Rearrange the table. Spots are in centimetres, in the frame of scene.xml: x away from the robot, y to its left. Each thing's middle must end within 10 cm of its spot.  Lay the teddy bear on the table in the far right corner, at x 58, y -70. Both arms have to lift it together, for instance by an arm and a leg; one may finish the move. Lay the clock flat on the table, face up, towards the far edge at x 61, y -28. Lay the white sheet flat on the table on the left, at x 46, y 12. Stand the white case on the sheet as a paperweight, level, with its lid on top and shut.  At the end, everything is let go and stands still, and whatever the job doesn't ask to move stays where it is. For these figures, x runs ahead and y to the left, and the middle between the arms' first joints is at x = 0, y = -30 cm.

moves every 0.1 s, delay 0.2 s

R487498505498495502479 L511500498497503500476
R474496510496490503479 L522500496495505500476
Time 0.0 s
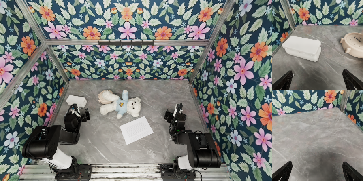C552 R569713365512541591599507484093 L402712367484531594599504516092

R463492515495486504489 L532498494493507500487
R458487518495484505500 L534495493492508501500
R458488517494484506500 L532496493491507501500
R457490515493484506500 L530497494490506501500
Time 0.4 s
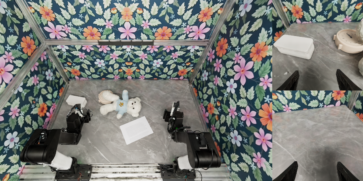C552 R563713368503545589599508493073 L410712365490535593600505508069

R457492514492484507500 L531497495490506500500
R456495513491483507500 L531496495490505500500
R456498512490483507500 L530496494490505500500
R456500511490483506500 L530495494490505501500
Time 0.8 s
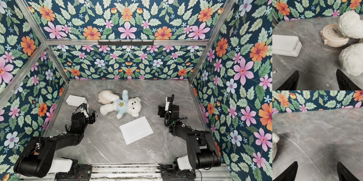C552 R550708374486548586599513508073 L421711363499544590600507498069

R455499511490483506500 L530495494490505501500
R456497512490483506500 L530494494491506501500
R456496512490483506500 L530494493491506500500
R456496511490483506500 L530493493491505500500
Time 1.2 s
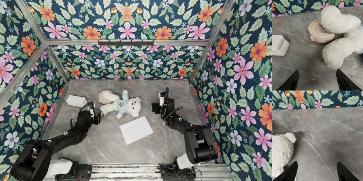C552 R537707379470554579595519523073 L432711361506553585599507489069

R455497510490482506500 L531493494491505500500
R455498509490482506500 L532492494492506500500
R455498508490481506500 L531495494491506500500
R455497508491481506500 L531500493490506501500
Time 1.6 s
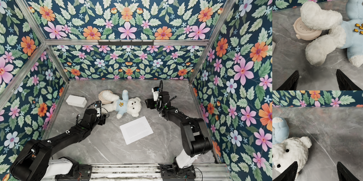C552 R524704384455557569589527536073 L443710358513560579598506479069

R455496508491481506500 L532503493490506501500
R455496507491481506500 L533503492490506501500
R468499502492486504500 L522501495493504500500
R471500500493486503500 L520501496494503500500
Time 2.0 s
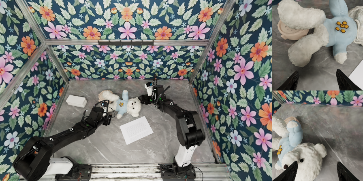C552 R511702389441559556581535548073 L453710356519567572596505471069

R473501500493487503500 L519501496494503500500
R472499503494487503500 L523501497494504499500
R478500500495490503500 L518499498496503499500
R482501497495491502500 L514499499497503499500
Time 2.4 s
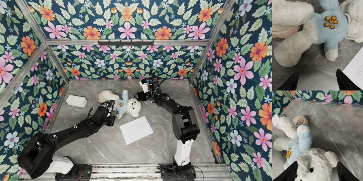C552 R503701392434559546574540554073 L459712354521572566594504467069

R484501498495492502500 L513500499497503499500
R483500501496492502500 L514500500497503498500
R484501500497492502500 L514499500497503498500
R485502499497493502500 L513498500498503498500
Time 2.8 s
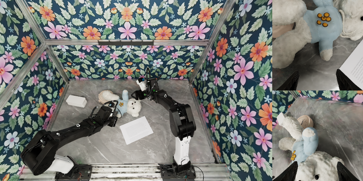C552 R498700393430559539569544557073 L462714353522575563593503464069

R486502498496493502500 L513498500498503498500
R486501500497493502500 L513498500498502498500
R487500500497493502500 L513498500498502499500
R490501498498495502500 L511496501
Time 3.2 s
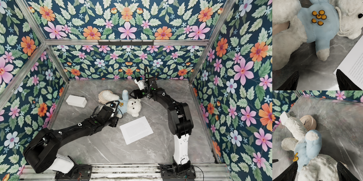C552 R495700394427559535566546559073 L464715353523576561593502462069

R492502496498496501500 L508495501
R494503496498496501500 L506495502
R494503496498497501500 L506495502
R495502497499497501500 L506494502
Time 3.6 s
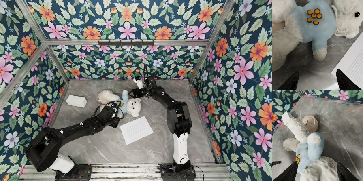C552 R493699394426559533564547561073 L466716352524577559592501461069

R495502498499497501500 L506494502
R496502499 L505495502
R497501499 L503498500
R498500499
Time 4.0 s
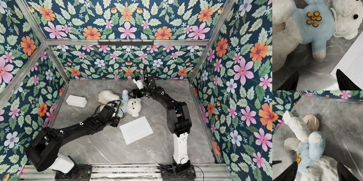C552 R492700394425559531563548561073 L467714353524577560592501461069

hold
hold
hold
hold
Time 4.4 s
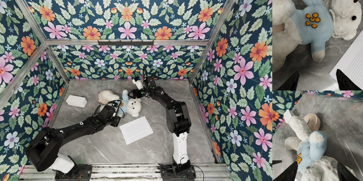C552 R492700393425559529562549562073 L467714353525577559592501461069

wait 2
R491507505 L504509507
R482514509 L508518514500500499500
R474521512 L512525521
R472525513 L513524525502499497500
R475523515 L514518528504499496500
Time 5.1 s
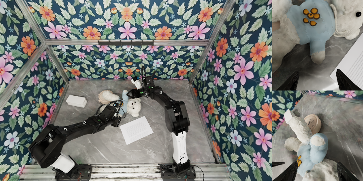C552 R488702394424559528561549563073 L468719354524579557592501460069

R477519518502503500500 L513515530505499496500
R481514518502504500500 L510512529505499496500
R483512517502504500500 L508510526505499497500
R491508513502504500500 L504503519504499497500
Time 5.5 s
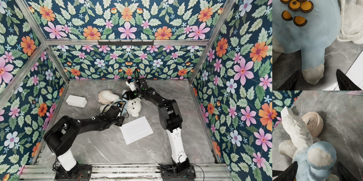C552 R479710396424559526560549563073 L473729359524579556592500460069

R497504510502504500500 L502498513504500498500
R501501508501504500500 L499495510503500498500
R502500507501504500500 L498495509503499499500
R502500507501503500500 L497496508
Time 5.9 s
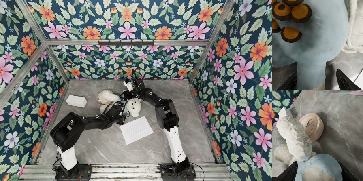C552 R475713398424559526560549564073 L475732363525578557592499460069

R502501506501503500500 L497497507
R502501505 L497498505
R502501504 L498499503
R502502502500501499460 L499500501501501500460
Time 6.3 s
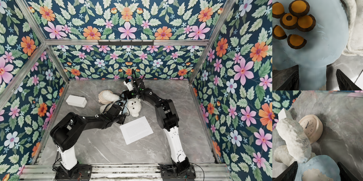C552 R475712399424559528561549563073 L475731364526577558592499461069

R501502501500501499460 L500501500500501500460
R501502500500500499460 L499501499500501500460
R501501499500500500462 L500501499500500500466
R501501499500500500464 L500501499500500500468
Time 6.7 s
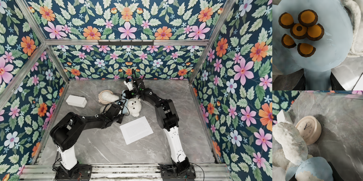C552 R475712400425559530562548562038 L474730365526576559592499461033

R500501499500500500464 L500501499500500500468
R500501499500500500464 L500501499500500500468
R500492499 L500492499
R500483499 L500483499
R500470499 L500471499
R500458499 L500458499
R500447499 L499449500
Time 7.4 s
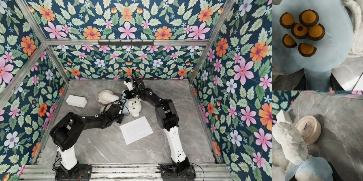C552 R475712400425559529562548562037 L474730365526577559592498461033

R501442499 L500445499
R502453498 L500456499
R503463497 L501467499
R504474497 L501478499
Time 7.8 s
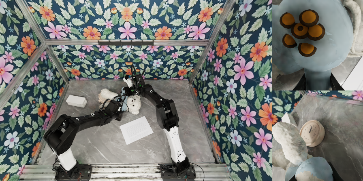C552 R474703401424559528561549562037 L474720366525578558592498462033

R504478497 L502482499
R503477498 L502482500
R503477498 L502482500
R503478498 L501483501
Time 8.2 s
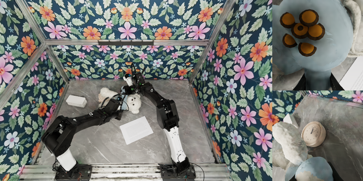C552 R475701400425560528562550561037 L474718365526578557592498461033

R502481499 L501487502
R500488500 L500493502
R499496500 L499498502
L499502501
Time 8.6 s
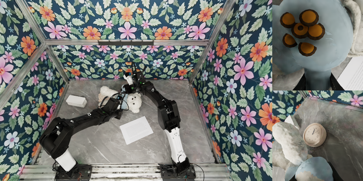C552 R475696400425560530563548561037 L474713365527577558592498460033

L499502501
L499502501
L499502501
L499502501
L499502501
hold
L500502501
hold
R514502503 L513503503
R527502505 L527503506499501500490
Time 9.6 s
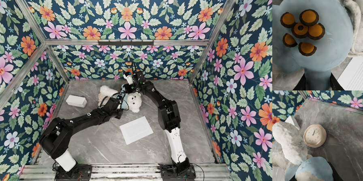C552 R475695400425559530562547562037 L474713365526576559592499460033

R538503506499503500490 L536503509499504500490
R544502506499506500490 L539503510499507499490
R543501505499508500490 L535502509500509499490
R542500506499510500490 L533502510499511499490
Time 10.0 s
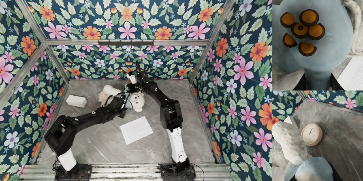C552 R483696402425558531563548561037 L481713367526577559591500459032

R542501507498510500490 L533502511499512499490
R543502507498511500490 L534503511499513499490
R543502507498511500490 L534504510499513499490
R544503506498512500490 L534505510498514499490
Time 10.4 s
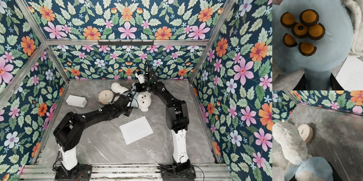C552 R497695405428558539568547556037 L492713371532576556587500451032

R544503507498512500490 L535505511498514499490
R544503507497512500490 L535505511498514499490
R535503505497510500490 L529505508498512499537
R527503502497508500490 L523505505498510499537
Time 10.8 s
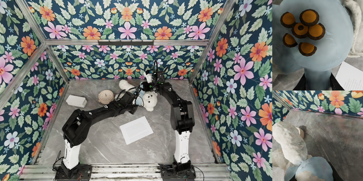C552 R511695408434558547575547547037 L502713375538576552581500441032

R522504500497506500490 L517502500497509499531
R519501501498505501490 L513504495496509501500
R519498502499505501490 L507498488495510502500
R520496502500505501490 L502493482495511502500
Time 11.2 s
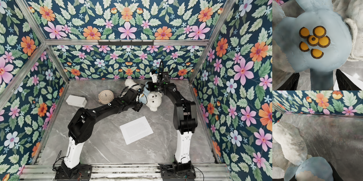C552 R520697410438559552579547540037 L508710380542574553578501438068

R522494503501506501490 L496487476494512502500
R522494504501506501490 L494475473495512501500
R529494506501508501490 L482474479496510501524
R537495508501509500490 L470480486496508501524
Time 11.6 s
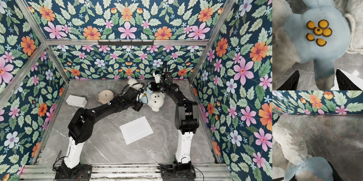C552 R526698411441560554580548535037 L508708378542576549575501434068

R543496509501511500490 L461495491495507502513
R546496509501511500490 L452511494492505504500
R545496509501511500490 L453517494492506505500
R543497509501511501490 L457515492492507504500
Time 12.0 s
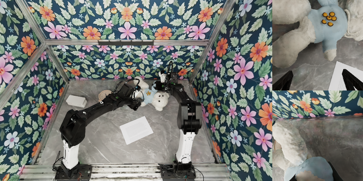C552 R537698413446560559583548528037 L500699377544575549574502432091

R542497509501511501490 L460511492493507503500
R543498510502511501490 L461508492494507502500
R543500510501511500490 L461509493494507502500
R544502511501511500490 L461511493494507502500
